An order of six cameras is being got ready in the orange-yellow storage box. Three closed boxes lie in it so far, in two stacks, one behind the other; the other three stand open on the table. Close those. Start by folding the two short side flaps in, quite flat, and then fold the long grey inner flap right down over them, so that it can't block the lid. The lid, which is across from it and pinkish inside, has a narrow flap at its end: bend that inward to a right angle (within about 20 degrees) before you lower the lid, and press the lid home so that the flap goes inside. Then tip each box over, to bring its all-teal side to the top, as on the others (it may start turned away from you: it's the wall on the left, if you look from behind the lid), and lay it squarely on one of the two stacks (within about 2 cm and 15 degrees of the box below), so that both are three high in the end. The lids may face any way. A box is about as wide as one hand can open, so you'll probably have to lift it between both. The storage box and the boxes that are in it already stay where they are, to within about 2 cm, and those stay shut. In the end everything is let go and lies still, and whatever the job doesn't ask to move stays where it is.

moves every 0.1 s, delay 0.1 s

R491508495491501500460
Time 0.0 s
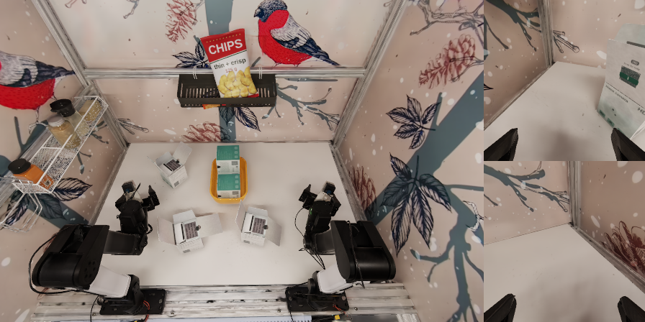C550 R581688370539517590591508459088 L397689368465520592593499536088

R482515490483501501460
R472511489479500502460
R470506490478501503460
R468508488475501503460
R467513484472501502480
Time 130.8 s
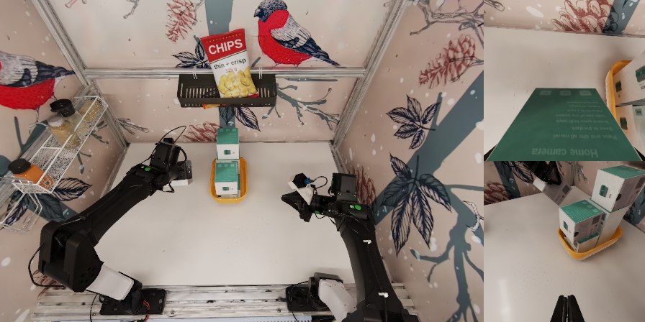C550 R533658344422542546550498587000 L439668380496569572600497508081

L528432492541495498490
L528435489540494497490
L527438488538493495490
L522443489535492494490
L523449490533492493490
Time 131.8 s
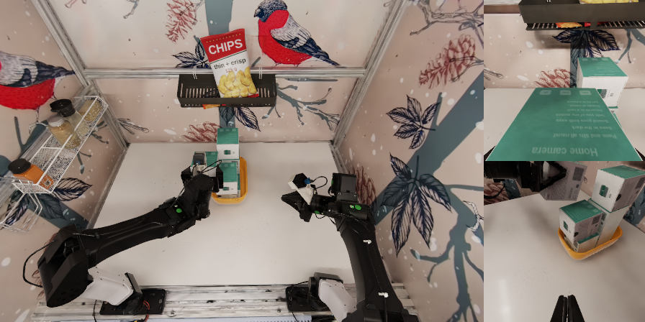C550 R533658344422542546550498587000 L468653370498520598600500502081

L520479506520496492490
L514477506517496492490
L510477506515497492490
L510477505513497492490
L510475503512498492490
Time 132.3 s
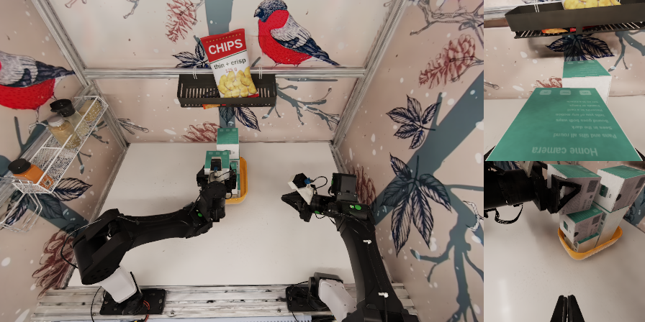C550 R533658344422542546550498587000 L479658375496507600600505504081

L509476502511499492490
L508477501510500492490
L507478501510500492490
L508479501509500492490
L509480501509500493490
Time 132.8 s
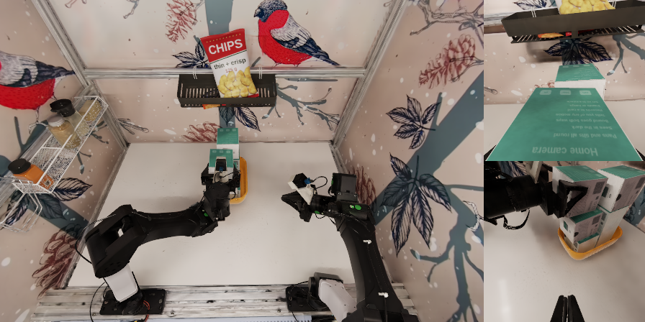C550 R533658344422542546550498587000 L482658377495503600600506504081

L507480500508500493490
L505479498508500492490
L502479497507500492490
L502479497507500492490
L502479497507500492490
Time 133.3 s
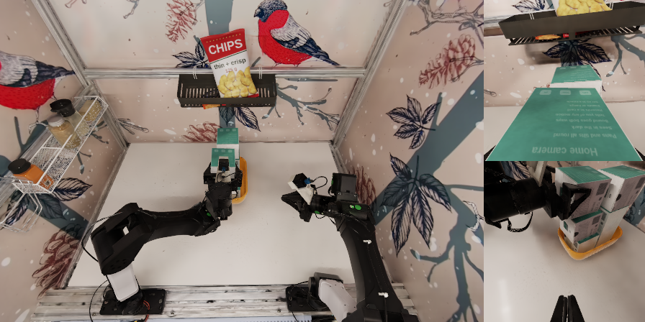C550 R533658344422542546550498587000 L483659378495501600600507504081

L502479497507500491490
L502480498507500492490
L500483498506500493490
L499488499504500495490
L499494500502500497490
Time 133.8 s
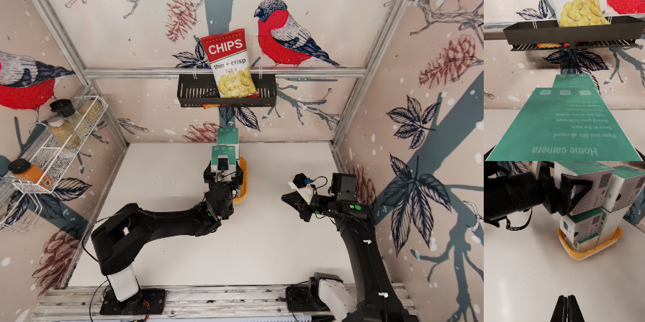C550 R533658344422542546550498587000 L484655377496497600600502505081

L500497500
hold
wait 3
L502503503500501499490
L504506506501501498490
L506511509
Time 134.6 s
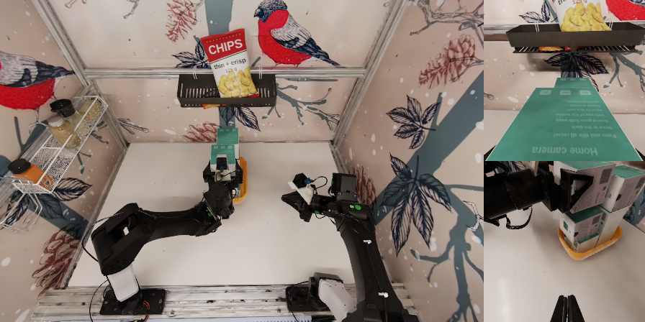C550 R533658344422542546550498587000 L484653377495495600600499505081

L507515511
L505516507
L501513505
L499510504
L498512503500500499490
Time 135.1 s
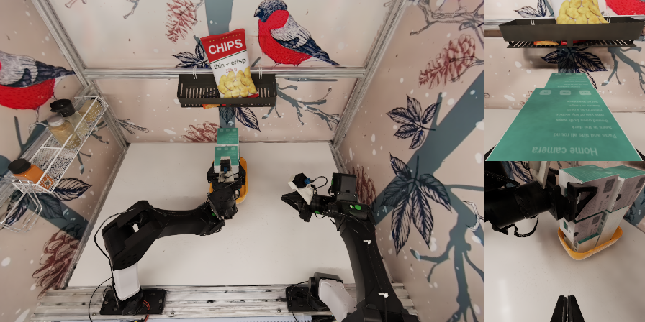C550 R533658344422542546550498587000 L487658379495495600600499504081

L499519503498500502490
L498524503496500505490
L498527502494500507514
L497528502493500508507
L495539500489500515505
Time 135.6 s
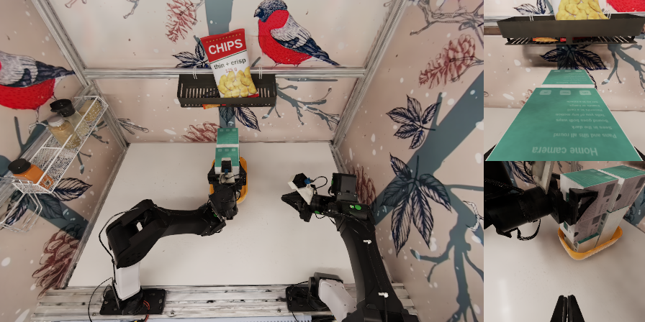C550 R533658344422542546550498587000 L487660379495495600600499505082

L494552499484500521500
L493559498480500528500
L492564497476500534500
L491561497475500533500
L491558496475500530500
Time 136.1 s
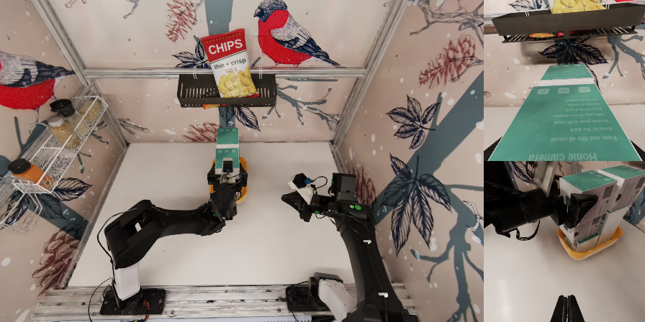C550 R533658344422542546550498587000 L487662380496499600600506504088

L491554496478500525500
L491550496481500520500
L493531498488500512500
L494513499494499505500
L494508499500500498500
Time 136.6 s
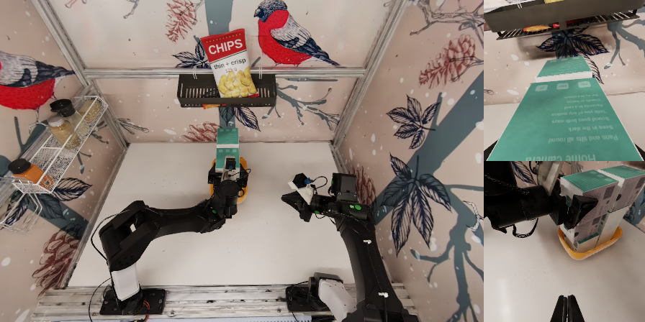C550 R533658344422542546550498587000 L487662380496506600599512503088

L494502499505500492500
L494494499509500489500
L495488500512500488500
L495493500509500492500
L495502500505499497500
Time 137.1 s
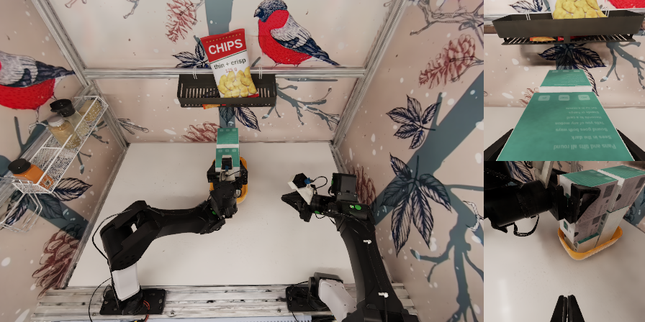C550 R533658344422542546550498587000 L488658379497499600600501503088

L495515501499499504500
L497523502496499507500
L497527502494499509500
L498529503494499509500
L497527502494499509500
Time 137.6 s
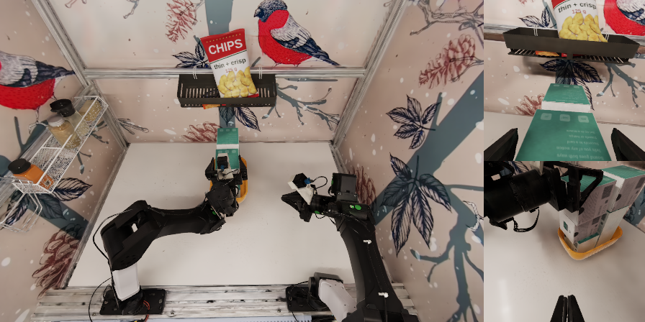C550 R533658344422542546550498587000 L487652379496490599599490503088

L498522502495499507500
L497513502496499505500
L498507502498499503500
L498504501
L498503500
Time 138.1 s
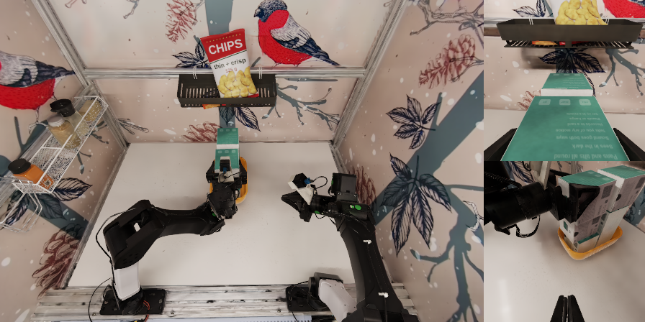C550 R533658344422542546550498587000 L487658379497494600600498503088

L498502500
L498502500
hold
hold
L499496501499499501500
L499493501
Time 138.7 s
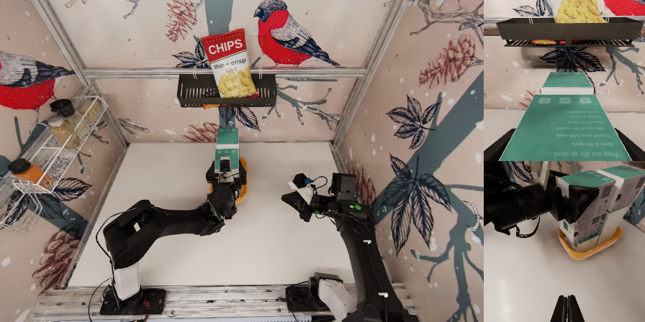C550 R533658344422542546550498587000 L487659379497494600600498503088

L499487500
L499480500
L499471500
L498463499503500496500
L498463499503500495500
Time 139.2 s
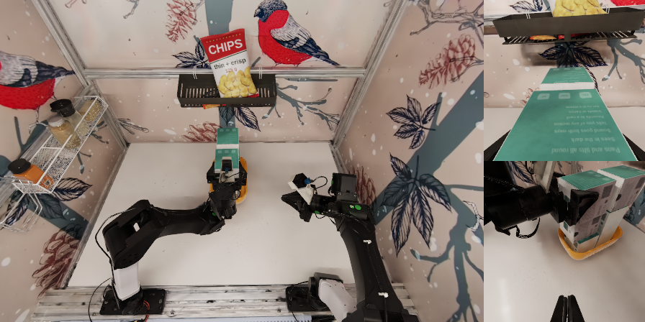C550 R533658344422542546550498587000 L487660380496498600600503504088

L498464498505500494500
L499464498505501493500
L499465498506501492500
L499465498506501492500
L499465498506501492500
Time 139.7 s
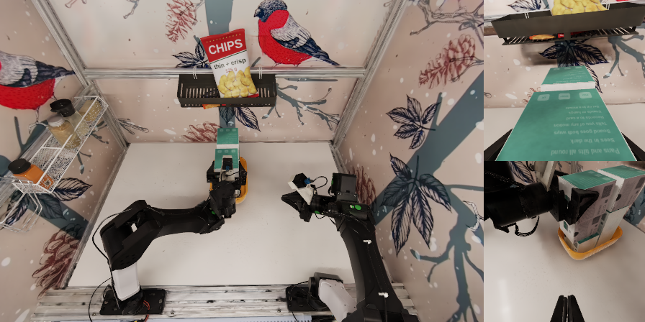C550 R533658344422542546550498587000 L486660380496500600600506504088

L500466498506501492500
L501469497506501492500
L502478497505501493500
L504495498502502497500
L505511499
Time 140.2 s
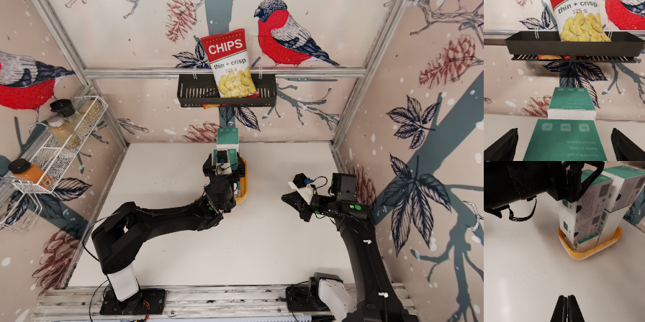C550 R533658344422542546550498587000 L485647380495493600600496505088

L505517500497501504500
L504517501497501504500
L504516501497501503500
L503516501497501503500
L503514501498501503500
L502510500498500502500
